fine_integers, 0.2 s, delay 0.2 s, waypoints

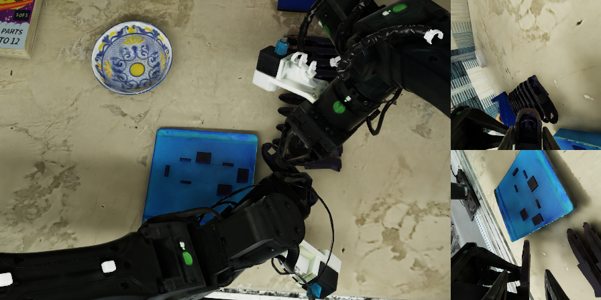R 240 -50 112, -35 56 -75, 58 -50 -64, 39. L 197 -55 95, 59 -52 -63, -33 55 -77, 27. Camera 3 2 860, 31 4 -95, 1 -100 -4
24010,-4971,11154,-22434,-9356,1471,3869,19712,-5493,9535,-8041,23668,-10408,2658

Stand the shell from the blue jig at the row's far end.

23835,-4198,10221,-22457,-9319,1347,3772,19723,-5522,9570,-7981,23648,-10459,0
